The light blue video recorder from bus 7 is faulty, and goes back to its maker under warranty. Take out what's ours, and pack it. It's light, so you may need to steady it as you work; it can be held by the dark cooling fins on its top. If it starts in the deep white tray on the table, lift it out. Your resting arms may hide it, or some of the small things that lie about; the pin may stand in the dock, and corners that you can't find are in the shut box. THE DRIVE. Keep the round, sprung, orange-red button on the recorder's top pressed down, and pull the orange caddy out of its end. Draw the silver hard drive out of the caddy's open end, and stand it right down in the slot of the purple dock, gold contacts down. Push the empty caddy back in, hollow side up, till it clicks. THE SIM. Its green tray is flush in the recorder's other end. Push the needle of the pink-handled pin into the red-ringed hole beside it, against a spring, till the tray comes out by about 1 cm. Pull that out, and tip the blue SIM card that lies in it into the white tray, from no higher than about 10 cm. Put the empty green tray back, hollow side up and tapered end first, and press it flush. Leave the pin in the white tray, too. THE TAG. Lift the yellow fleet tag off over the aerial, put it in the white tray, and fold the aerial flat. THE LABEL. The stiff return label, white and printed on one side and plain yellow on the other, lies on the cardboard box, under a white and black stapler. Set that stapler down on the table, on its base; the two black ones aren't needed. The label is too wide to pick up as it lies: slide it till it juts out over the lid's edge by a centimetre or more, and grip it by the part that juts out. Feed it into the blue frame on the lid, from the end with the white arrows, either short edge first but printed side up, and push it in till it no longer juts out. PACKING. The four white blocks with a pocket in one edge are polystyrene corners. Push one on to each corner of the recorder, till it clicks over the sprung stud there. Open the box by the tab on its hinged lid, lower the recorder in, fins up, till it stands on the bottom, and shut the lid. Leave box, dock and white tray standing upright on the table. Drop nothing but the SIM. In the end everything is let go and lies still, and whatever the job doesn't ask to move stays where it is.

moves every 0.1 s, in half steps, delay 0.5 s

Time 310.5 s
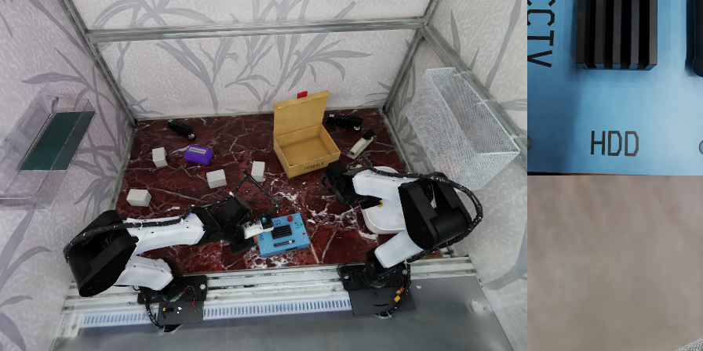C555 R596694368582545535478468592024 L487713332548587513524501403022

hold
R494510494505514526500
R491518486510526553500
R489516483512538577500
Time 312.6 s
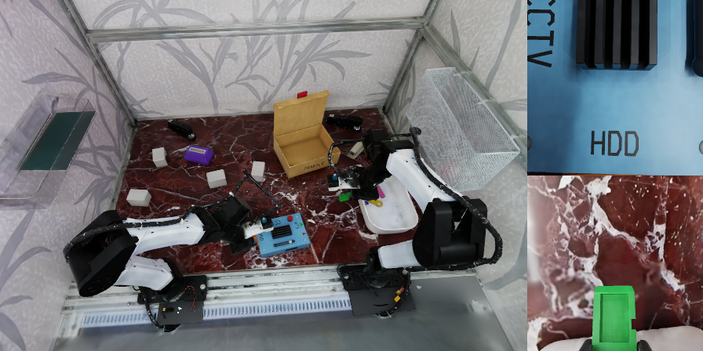C555 R562696359468595502494495600024 L487713332548587513524501403022

R421494482502498544500
R427480486502498536500
R442474493499502530500
R454470498497506526500
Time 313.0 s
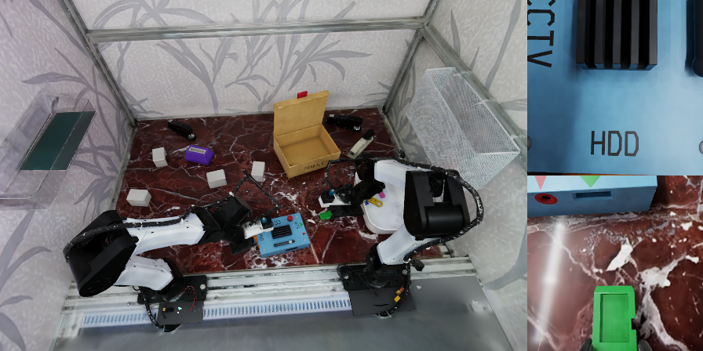C555 R550714350440578484479504598024 L487713332548587513524501403022

R462470496497506524500
R466470492495506522500
R470470491495504522500
R474470493493504522500
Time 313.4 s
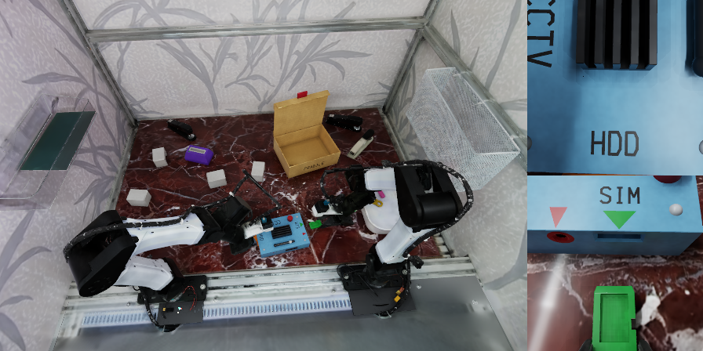C555 R542717347434573482474500596024 L487713332548587513524501403022

R476472491493504522500
R476472491493504522500
R476472491493504522500
R478472493495504520500
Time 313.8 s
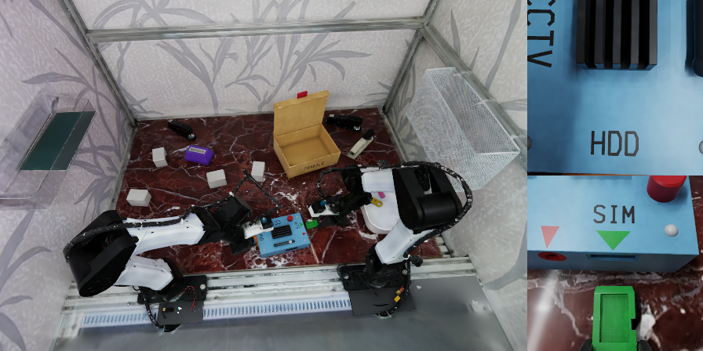C555 R540716347433572483474499597024 L487713332548587513524501403022

R482476495495502518500
R486482495497502514500
R490488496498500510500
R494494496
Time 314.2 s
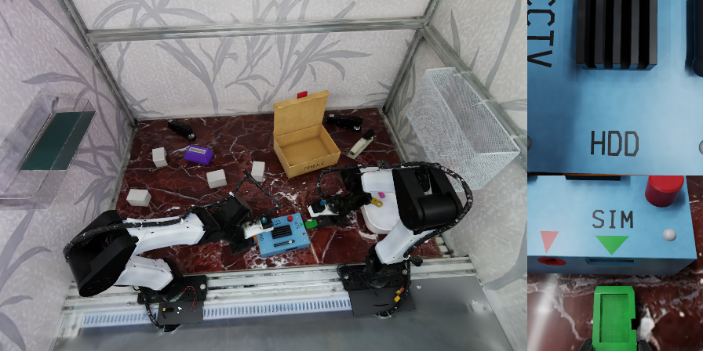C555 R539716347432571483475499597024 L487713332548587513524501403022

hold
hold
hold
hold
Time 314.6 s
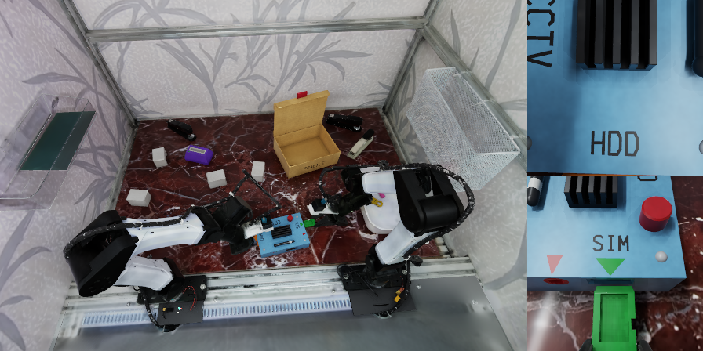C555 R537713346427566483476499597024 L487713332548587513524501403022

R504504498500500492500
R506504498503502484500
R506504498503502484500
R506506498501502488500
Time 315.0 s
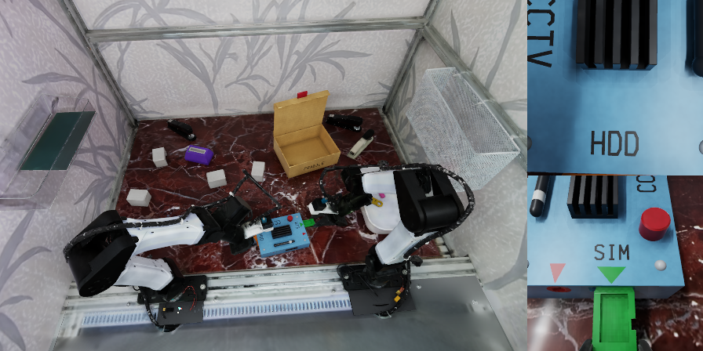C555 R537713346426565483476499597024 L487713332548587513524501403022

R506508498498502492500
R506508498
R506508500
R506508500
R506506500
R504506500
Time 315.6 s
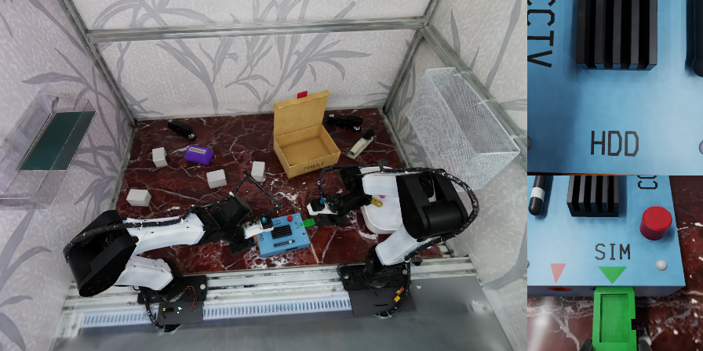C555 R537712346429568484477498597024 L487713332548587513524501403022

R504506500
R502504502
hold
hold
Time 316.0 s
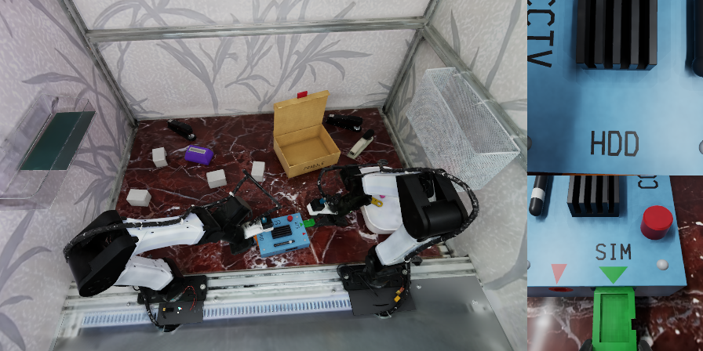C555 R537712346429568484477499597024 L487713332548587513524501403022

hold
hold
R494500500
R488500499
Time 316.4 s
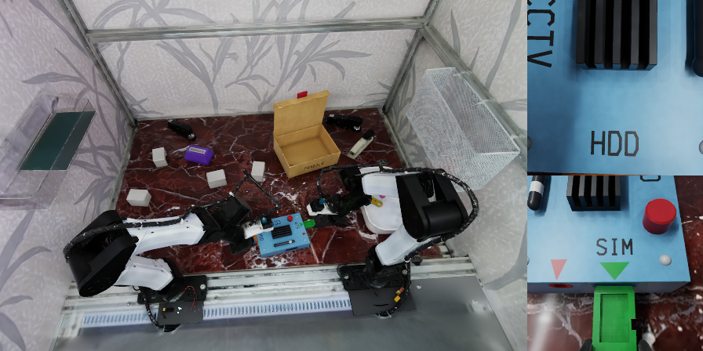C555 R538713346430570484477500597024 L487713332548587513524501403022

R488500499
R486498499
R482498497
R500500500500500500500
R500500500500500500500
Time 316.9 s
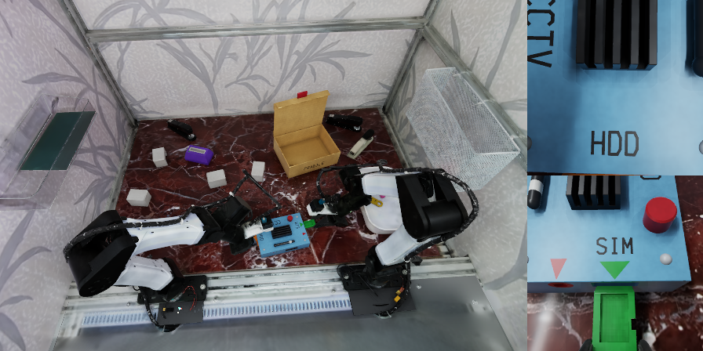C555 R537713346431570484477500597024 L487713332548587513524501403022

hold
hold
R502500506504498504500
R506500508506496506500
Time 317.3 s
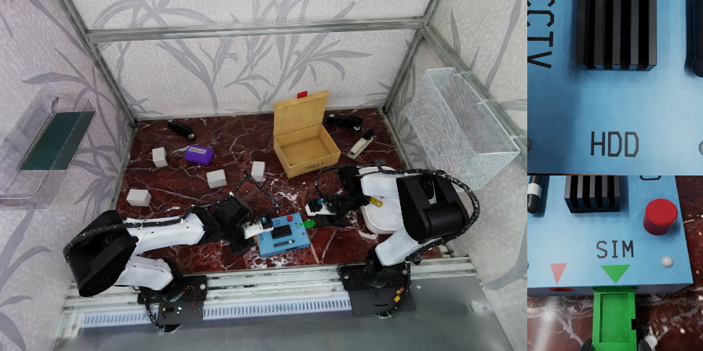C555 R537713345432571484479501598024 L487713332548587513524501403022

R506500508506496506500
R502498506504496506500
R498496504502498506500
R498494504502498506500
R498494504
R498494504
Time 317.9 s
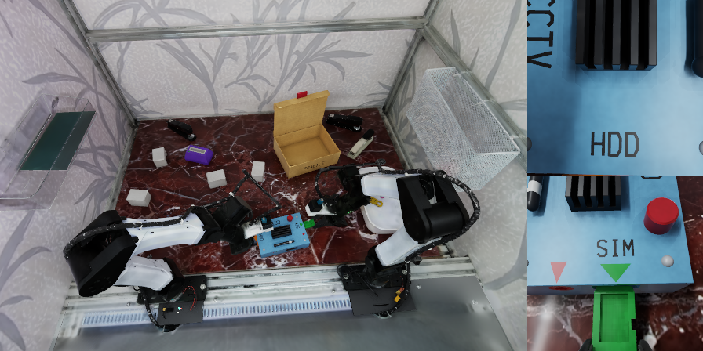C555 R538713346432571484478500597024 L487713332548587513524501403022

R496492504
R496492504
R496492504
R498494504
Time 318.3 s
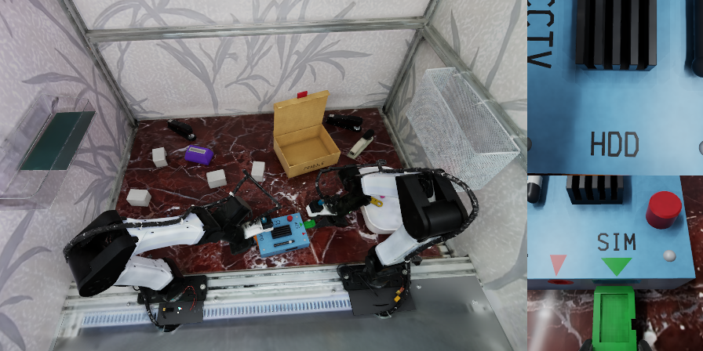C555 R538714346432571484476499597024 L487713332548587513524501403022

R498496504
hold
hold
hold
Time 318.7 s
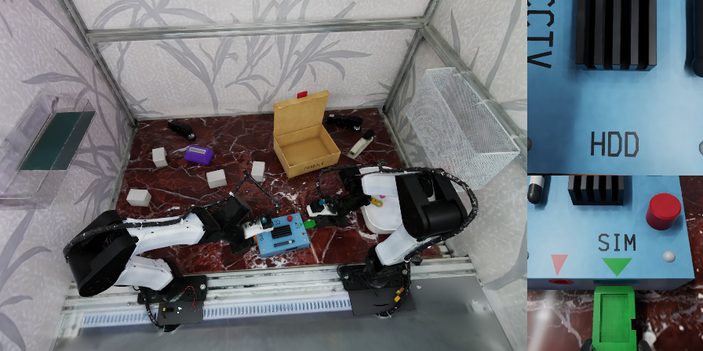C555 R538713346431570484476499597024 L487713332548587513524501403022

hold
R494502498
R490502496500500498500
R488502495
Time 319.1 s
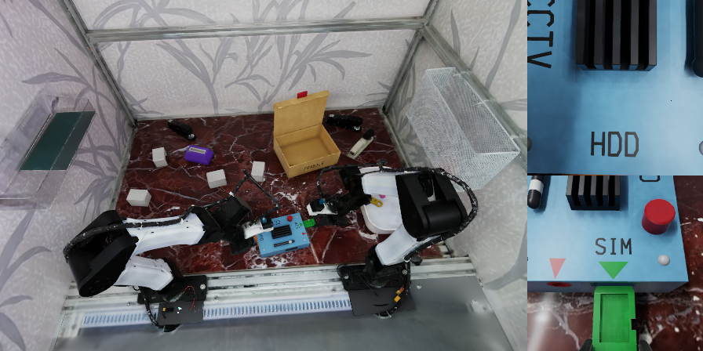C555 R537713346430570484476498597024 L487713332548587513524501403022

R484502495500500496500
R482502495
R486502497
R486502497502502496500
R488502499504504494500
R490502498504504494500
R490504498504504494500
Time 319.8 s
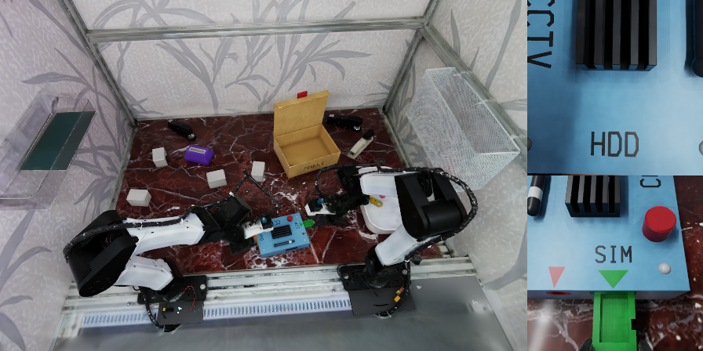C555 R535713346430570483476500597024 L487713332548587513524501403022

R486504495504502494500
R488504495
R494504500504502496500
R500504500
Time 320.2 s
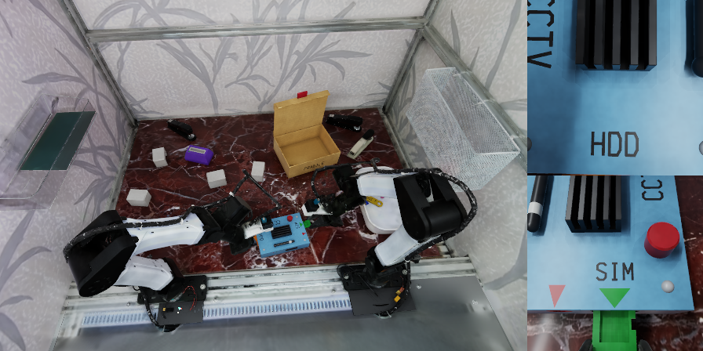C555 R533712345431570482476501597024 L487713332548587513524501403022

hold
R500504500
R500504500
hold
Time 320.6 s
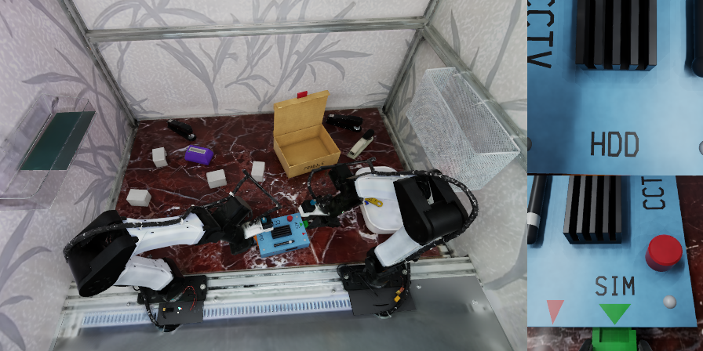C555 R531712345432571482476501597024 L487713332548587513524501403022

R500504500
R502504500
R502504500
R502504500
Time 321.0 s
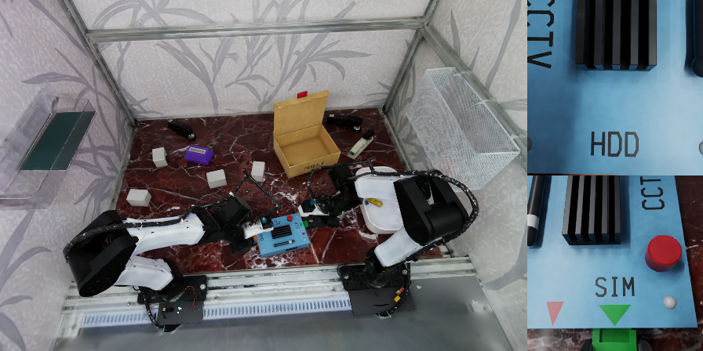C555 R531712344432571483477501597024 L487713332548587513524501403022

R502504500
R502502500
R502502500
R502504500
